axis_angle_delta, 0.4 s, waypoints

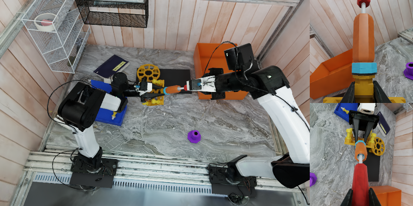R 239 -101 332, 35 61 -71, 83 15 54, 22. L 298 30 201, 3 -100 3, -90 -4 -43, 22. Camera -186 33 894, 52 3 -85, 7 -100 1

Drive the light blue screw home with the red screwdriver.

right position: -0.3 0.6 -0.1; rotation: 0.24 0.64 -0.73 28.5; gripper: 1.6
left position: 0.0 0.0 0.2; rotation: -0.22 -0.85 -0.48 1.0; gripper: 1.7
